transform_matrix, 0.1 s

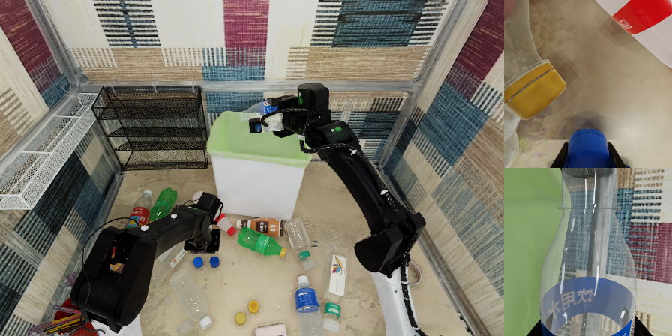R 580 -37 393, 86 44 -26, 25 8 97, 56. L 349 177 25, 20 -1 -98, -7 -100 0, 29. Camera -64 62 804, 70 -5 -71, -5 -100 1
right matrix: -0.442 0.248 0.862 0.580 0.896 0.084 0.435 -0.037 0.036 0.965 -0.259 0.393; gripper: 0.056
left matrix: 0.977 -0.075 0.200 0.349 -0.073 -0.997 -0.014 0.177 0.200 -0.001 -0.980 0.025; gripper: 0.029

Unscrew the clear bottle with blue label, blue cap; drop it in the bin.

right matrix: -0.443 0.249 0.861 0.580 0.896 0.084 0.437 -0.037 0.036 0.965 -0.260 0.393; gripper: 0.093
left gripper: 0.042
